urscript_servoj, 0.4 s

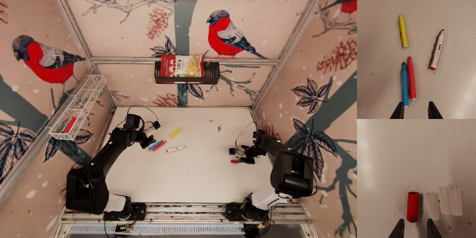R joints -16 94 54 -49 -19 -103, 272 -324 45, 8 32 -94, 100 -7 7, 27. L joints -8 82 62 -39 24 43, 336 188 163, 39 -46 -80, -82 -56 -7, 27. Camera -100 46 874, 64 0 -77, 0 -100 1
servoj([-0.2767, 1.6412, 0.9416, -0.8554, -0.3396, -1.7896]) # right
rq_move(182) # right
servoj([-0.1344, 1.4379, 1.0741, -0.6819, 0.4230, 0.7453]) # left
rq_move(181) # left

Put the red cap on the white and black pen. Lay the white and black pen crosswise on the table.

servoj([-0.2752, 1.6435, 0.9310, -0.8300, -0.3371, -1.7316]) # right
rq_move(180) # right
servoj([-0.2285, 1.5450, 1.0249, -0.4471, 0.5223, 0.7336]) # left
rq_move(179) # left
